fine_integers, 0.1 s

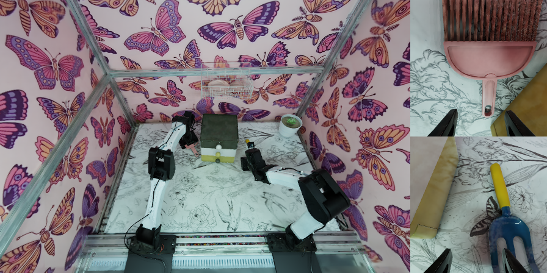R 393 -175 68, 73 0 -69, 5 -100 6, 57. L 504 161 64, 14 -7 -99, 46 -88 13, 51. Camera -105 61 898, 63 0 -78, -1 -100 -2
39251,-17465,6810,28526,1034,12317,5663,50419,16109,6395,29443,7335,1760,5144

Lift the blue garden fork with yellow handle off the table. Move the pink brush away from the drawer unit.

41683,-18879,7070,29596,2317,10661,5618,50419,16111,6416,29442,7334,1764,5044
